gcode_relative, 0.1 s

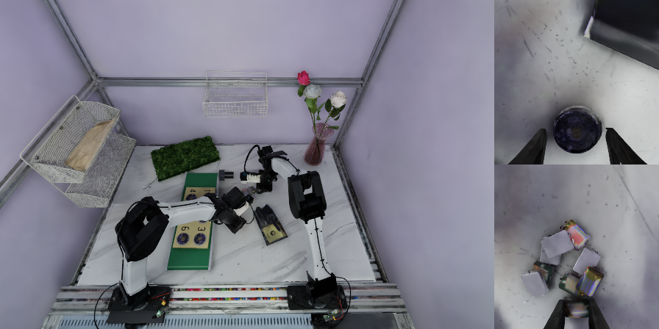R 444 -124 14, 2 29 -96, 100 -8 0, 22. L 279 -18 23, 21 -23 -95, -76 -66 -1, 57. Camera -126 -59 897, 63 -1 -77, -1 -100 0

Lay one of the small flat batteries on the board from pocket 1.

T1 G91 G1 X0.0 Y0.0 Z0.0 A-0.1 B0.1 C0.0 S16.7
T2 G91 G1 X0.1 Y-0.1 Z1.3 A0.0 B0.0 C0.0 S57.4
